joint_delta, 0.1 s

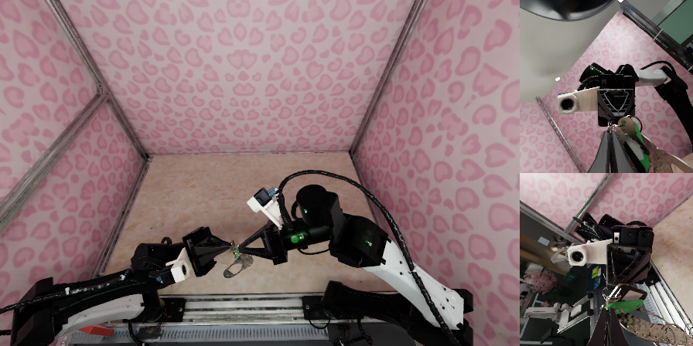R joints 57 56 80 -45 -39 34, 60 -28 410, -13 95 -29, 68 -12 -72, 1. L joints -60 55 25 69 30 27, 69 17 396, -9 -84 54, -71 -32 -62, 2. Camera -118 -65 885, 64 0 -77, -1 -100 -1

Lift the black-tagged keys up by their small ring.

R503501506495500495499 L495506499512494499498
